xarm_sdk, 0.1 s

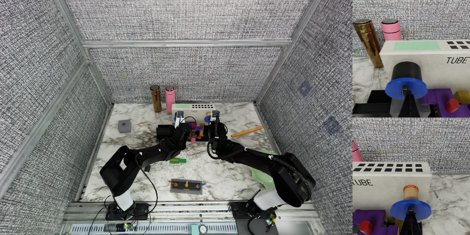R 408 -129 206, 97 -2 -26, -2 -100 0, 0. L 411 41 199, 96 -3 -27, -4 -100 -1, 0. Camera -118 64 887, 63 0 -78, -1 -100 -1
right.set_servo_cartesian([407.9, -129.3, 206.2, -179.2, -75.2, -1.9])
right.set_gripper_position(0)
left.set_servo_cartesian([411.3, 41.0, 199.4, -178.4, -74.4, -3.7])
left.set_gripper_position(0)

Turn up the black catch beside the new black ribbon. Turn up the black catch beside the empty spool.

right.set_servo_cartesian([410.7, -130.2, 210.2, -179.0, -75.3, -2.0])
left.set_servo_cartesian([414.1, 43.8, 209.4, -181.1, -75.3, -0.9])
